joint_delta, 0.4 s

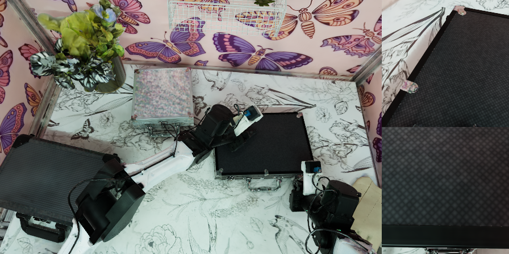R joints -8 87 23 17 -11 -12, 329 -318 19, 68 10 -72, 14 -99 -1, 7. L joints -41 143 105 10 17 11, 478 -164 75, 45 -77 -44, -87 -49 -4, 38. Camera 141 -17 775, 42 5 -91, 10 -100 -1

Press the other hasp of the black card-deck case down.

R514520526504518514499 L499512495467498501501
